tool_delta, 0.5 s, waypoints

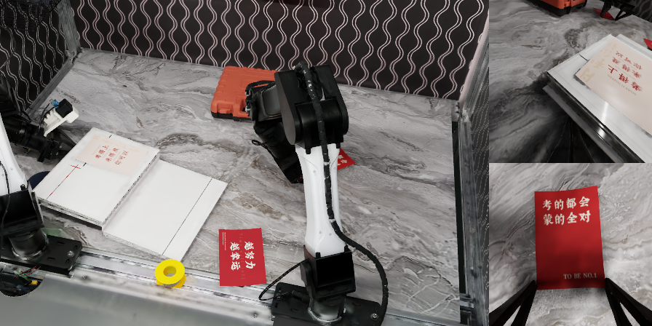R 125 922 941, 43 88 22, 41 3 -91, 93. L -412 914 985, 81 57 14, 30 -20 -93, 0. Camera 938, 0 70 72, 100 0 0

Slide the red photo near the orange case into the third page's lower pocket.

R497490503494499502501
